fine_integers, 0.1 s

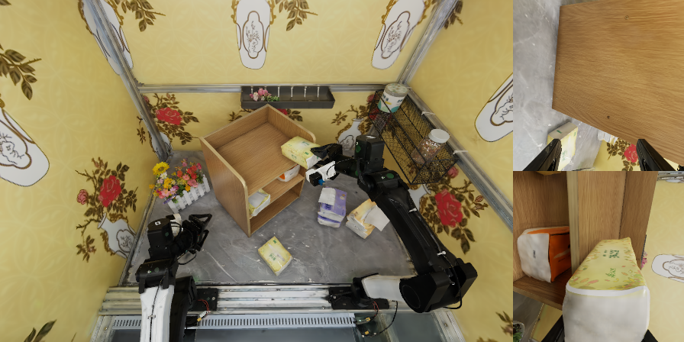R 372 -139 365, 66 66 -36, 26 25 93, 46. L 199 234 205, 73 -49 -47, 40 -25 88, 68. Camera -128 58 902, 63 0 -77, -1 -100 -1
37184,-13924,36479,8821,21047,14550,4624,19949,23432,20508,18628,10089,5925,6766

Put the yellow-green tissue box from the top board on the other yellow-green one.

36823,-13826,37446,8738,20968,14647,46,19948,23428,20507,18623,10074,5917,6824
